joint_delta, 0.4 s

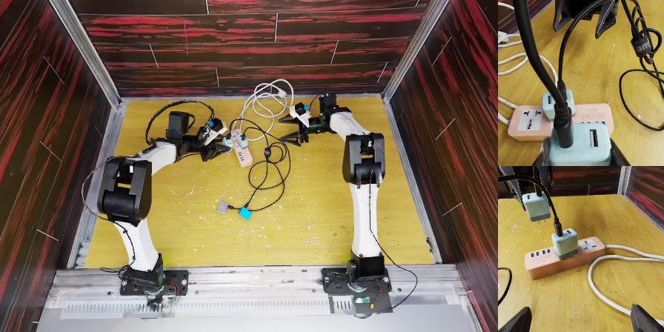R joints 3 145 115 -39 -75 -67, 507 -111 90, 3 97 -24, 100 -4 -3, 82. L joints -11 110 68 -3 50 39, 431 95 115, 30 -83 -46, -95 -32 -4, 41. Camera -143 12 951, 50 0 -86, -1 -100 -1

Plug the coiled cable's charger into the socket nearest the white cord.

R500500500500500500501 L548680603825608281459
